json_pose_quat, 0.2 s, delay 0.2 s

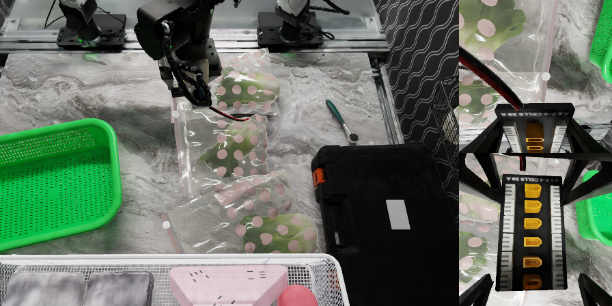R 211 -4 187, 71 -2 -71, 24 -93 26, 93. L 300 27 202, 6 -20 -98, 25 -94 21, 70. Camera 677 113 716, -38 0 -92, 1 100 0
{"right": {"position": [0.211, -0.004, 0.187], "rotation": [0.078, 0.909, 0.163, 0.376], "gripper": 0.093}, "left": {"position": [0.300, 0.027, 0.202], "rotation": [0.105, 0.986, 0.128, 0.018], "gripper": 0.070}}

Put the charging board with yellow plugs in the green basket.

{"right": {"position": [0.214, 0.001, 0.186], "rotation": [0.068, 0.911, 0.161, 0.374]}, "left": {"position": [0.300, 0.027, 0.205], "rotation": [0.110, 0.986, 0.127, 0.022], "gripper": 0.029}}
